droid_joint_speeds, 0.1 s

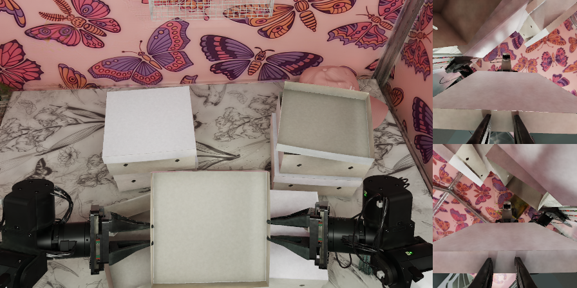R joints 14 49 22 -5 -61 111, 181 -108 193, 20 95 -25, -77 0 -63, 27. L joints -11 45 20 -7 64 -110, 170 115 194, 19 -96 -22, 77 1 64, 27. Camera -117 1 803, 62 -1 -78, 0 -100 1

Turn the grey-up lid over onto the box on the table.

[-0.12, 0.43, -0.31, 1.59, -0.37, -0.61, 0.71, 0.09, 0.43, -0.29, 1.47, 0.38, 0.68, 0.71]
